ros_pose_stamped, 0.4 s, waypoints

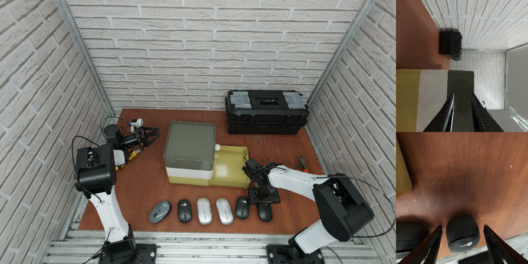R 199 -228 26, -1 -22 -98, 0 -98 22, 69. L 447 243 185, 42 -91 -1, 3 1 100, 30. Camera -122 59 880, 64 0 -77, 1 -100 1
right_pose: {position: {x: 0.1995, y: -0.2279, z: 0.0258}, orientation: {x: 0.994, y: -0.002, z: -0.007, w: 0.108}}
right_gripper: {position: 0.0691}
left_pose: {position: {x: 0.4474, y: 0.2426, z: 0.1847}, orientation: {x: 0.690, y: 0.164, z: 0.141, w: 0.691}}
left_gripper: {position: 0.0301}

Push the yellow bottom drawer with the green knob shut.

right_pose: {position: {x: 0.1924, y: -0.2346, z: 0.0607}, orientation: {x: 0.992, y: 0.029, z: -0.018, w: 0.120}}
left_pose: {position: {x: 0.4473, y: 0.2425, z: 0.1848}, orientation: {x: 0.690, y: 0.164, z: 0.142, w: 0.690}}
left_gripper: {position: 0.0298}
